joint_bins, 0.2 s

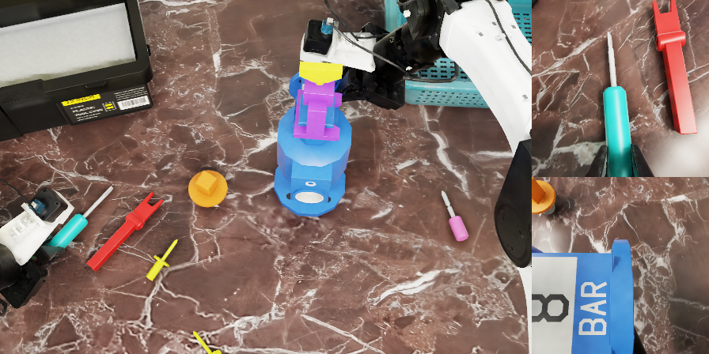R joints 14 135 122 -64 -31 -67, 470 -96 98, 4 56 -83, 99 -10 -2, 9. L joints 15 79 27 -11 27 55, 277 300 25, 49 -34 -80, -69 -71 -12, 20. Camera 7 -2 857, 41 1 -91, 0 -100 -1

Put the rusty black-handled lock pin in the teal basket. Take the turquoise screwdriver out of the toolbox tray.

128 128 128 128 128 128 0 128 127 128 128 128 128 48
